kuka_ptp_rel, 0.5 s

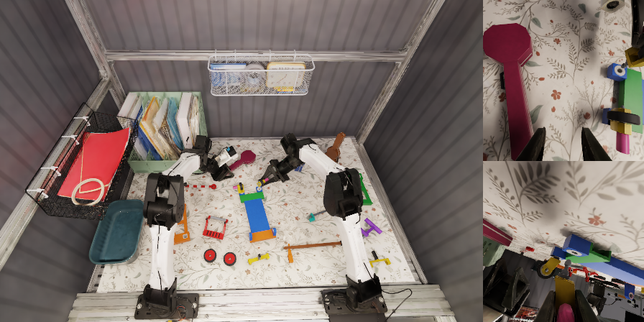R joints 16 142 123 -65 -47 73, 441 -46 73, -16 71 -68, -83 -47 -30, 17. L joints -10 130 102 -38 38 47, 491 107 69, 21 -67 -72, -91 -40 10, 33. Camera -107 67 894, 63 -1 -78, -2 -100 0

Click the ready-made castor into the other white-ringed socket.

R: PTP_REL {A1 -0.10, A2 -0.15, A3 -1.50, A4 0.75, A5 0.00, A6 -0.26}
R: GRIP(0.0)
L: GRIP(33.0)
